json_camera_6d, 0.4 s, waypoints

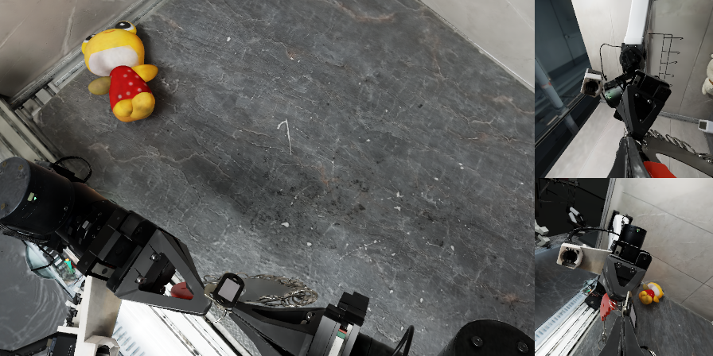R -17 118 370, -89 -36 28, 34 -93 -11, 1. L -63 105 377, 79 39 -47, 30 42 86, 2. Camera 750, 0 -26 -97
{"right": {"position": [-0.017, 0.118, 0.370], "rotation": [-0.299, 0.001, -0.954, 0.343, -0.933, -0.108], "gripper": 0.001}, "left": {"position": [-0.063, 0.105, 0.377], "rotation": [-0.529, 0.822, -0.213, 0.304, 0.417, 0.856], "gripper": 0.002}}

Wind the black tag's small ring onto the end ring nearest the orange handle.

{"right": {"position": [-0.016, 0.115, 0.375], "rotation": [-0.339, 0.113, -0.934, 0.269, -0.940, -0.211], "gripper": 0.000}, "left": {"position": [-0.060, 0.104, 0.380], "rotation": [-0.466, 0.851, -0.242, 0.293, 0.406, 0.866], "gripper": 0.000}}
